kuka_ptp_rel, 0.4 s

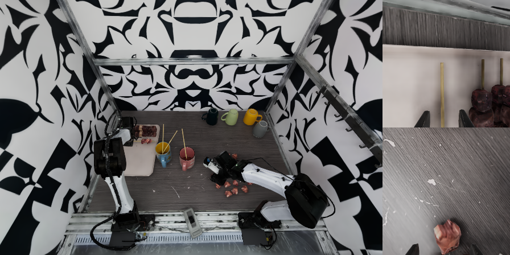R joints 39 79 40 -28 -6 -15, 213 -105 46, 23 34 -91, 82 -57 0, 51. L joints 9 118 79 -23 -20 -79, 465 434 35, 38 39 -84, 92 -4 39, 31. Camera -128 41 909, 62 -2 -78, -2 -100 1

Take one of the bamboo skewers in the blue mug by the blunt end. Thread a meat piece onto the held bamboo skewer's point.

R: GRIP(51.6)
L: PTP_REL {A1 -4.85, A2 -11.83, A3 -12.32, A4 9.51, A5 -4.34, A6 10.17}
L: GRIP(31.6)
